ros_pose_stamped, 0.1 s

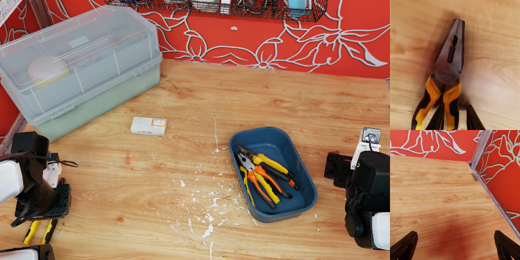R 356 -341 99, 88 -31 -37, -25 -95 21, 95. L 165 357 16, 13 7 -99, 24 -97 -4, 28. Camera -109 1 724, 62 7 -78, 13 -99 1
right_pose: {position: {x: 0.3560, y: -0.3412, z: 0.0987}, orientation: {x: 0.826, y: -0.045, z: 0.540, w: 0.158}}
right_gripper: {position: 0.0952}
left_pose: {position: {x: 0.1654, y: 0.3567, z: 0.0163}, orientation: {x: -0.990, y: -0.117, z: -0.068, w: 0.027}}
left_gripper: {position: 0.0283}

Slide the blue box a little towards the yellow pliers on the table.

right_pose: {position: {x: 0.3561, y: -0.3412, z: 0.0987}, orientation: {x: 0.825, y: -0.045, z: 0.540, w: 0.158}}
left_pose: {position: {x: 0.1596, y: 0.3555, z: 0.0261}, orientation: {x: -0.991, y: -0.117, z: -0.055, w: 0.028}}
left_gripper: {position: 0.0289}
